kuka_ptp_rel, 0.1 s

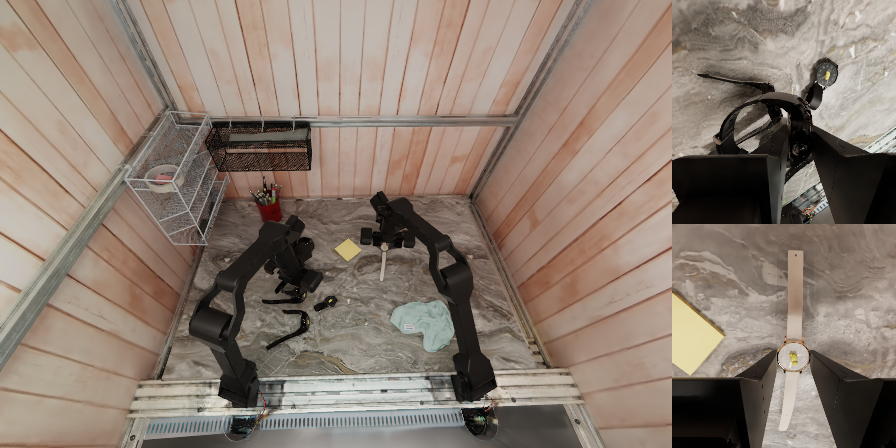R joints 22 134 118 -68 3 28, 448 -133 52, 11 0 -99, -10 -99 -1, 26. L joints -20 101 80 -73 13 12, 272 163 110, -13 -20 -97, -51 -82 24, 14. Camera -112 57 892, 63 -1 -78, -2 -100 0

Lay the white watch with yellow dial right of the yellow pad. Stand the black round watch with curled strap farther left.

R: PTP_REL {A1 0.06, A2 1.26, A3 1.79, A4 -0.45, A5 -0.13, A6 -1.43}
R: GRIP(0.0)
L: PTP_REL {A1 2.95, A2 3.23, A3 4.27, A4 -0.71, A5 -0.02, A6 -0.41}
L: GRIP(0.0)
